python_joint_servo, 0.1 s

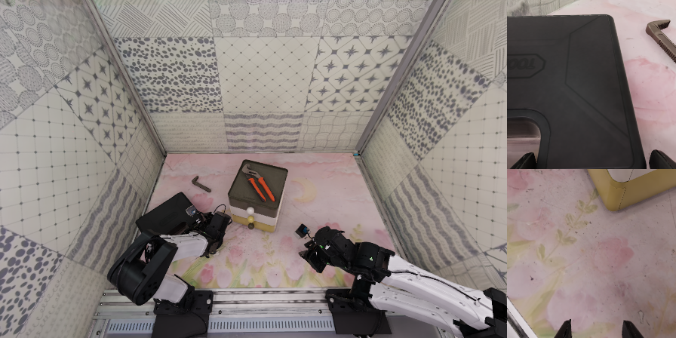R joints 57 44 35 -44 5 7, 135 -125 133, 39 44 -81, 74 -67 -1, 36. L joints -29 84 23 3 -58 -53, 286 303 59, 65 59 -48, 66 -75 -1, 80. Camera -101 57 878, 64 0 -77, -1 -100 0
right.servo_j([0.991, 0.776, 0.612, -0.775, 0.095, 0.114])
right.gripper.move(0.036)
left.servo_j([-0.515, 1.460, 0.404, 0.051, -1.009, -0.920])
left.gripper.move(0.080)

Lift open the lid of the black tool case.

right.gripper.move(0.037)
left.servo_j([-0.518, 1.459, 0.400, 0.063, -1.015, -0.921])
left.gripper.move(0.075)
